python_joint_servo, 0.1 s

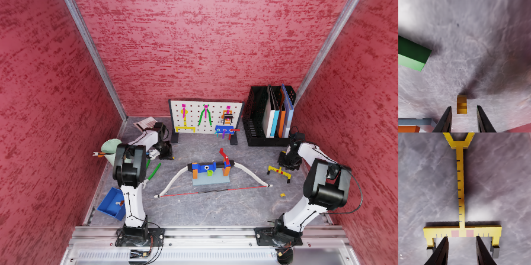R joints -18 101 68 -48 1 9, 327 -422 52, 13 -8 -99, -47 -88 1, 32. L joints -5 119 86 -52 18 -104, 402 213 31, 6 -32 -95, 99 14 1, 32. Camera -111 64 879, 63 -2 -77, -1 -100 2
right.servo_j([-0.322, 1.766, 1.187, -0.840, 0.020, 0.166])
right.gripper.move(0.032)
left.servo_j([-0.095, 2.083, 1.503, -0.901, 0.320, -1.821])
left.gripper.move(0.032)

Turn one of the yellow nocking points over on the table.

left.servo_j([-0.104, 2.081, 1.480, -0.879, 0.311, -1.821])
left.gripper.move(0.027)
